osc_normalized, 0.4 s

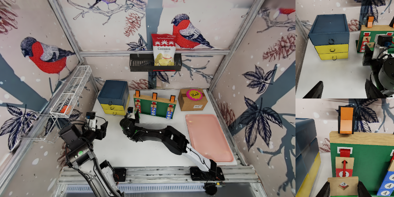R 391 156 161, 98 -19 -6, -18 -98 3, 42. L 210 322 304, 89 -19 -42, -21 -98 0, 59. Camera -116 61 899, 64 0 -77, -1 -100 -1

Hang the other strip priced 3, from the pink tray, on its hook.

[0.030, -0.004, -0.001, 0.006, 0.000, -0.014, 0.24, 0.001, 0.002, 0.002, 0.000, 0.000, 0.000, -0.25]
